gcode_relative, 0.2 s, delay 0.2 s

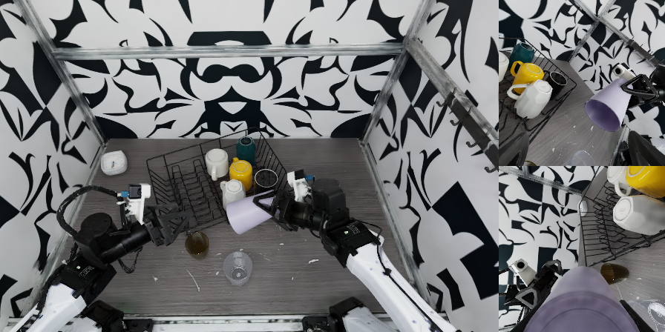R 249 -99 264, 44 82 -36, 8 -44 -90, 72. L 232 115 270, 60 -80 -10, -60 -53 60, 93. Camera -121 -56 889, 63 -1 -78, -1 -100 0

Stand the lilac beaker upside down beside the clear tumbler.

T1 G91 G1 X-12.6 Y-14.9 Z-11.7 A-7.7 B-1.3 C0.0 S31.3
T2 G91 G1 X-3.2 Y-2.7 Z-10.5 A5.0 B4.6 C3.8 S93.6
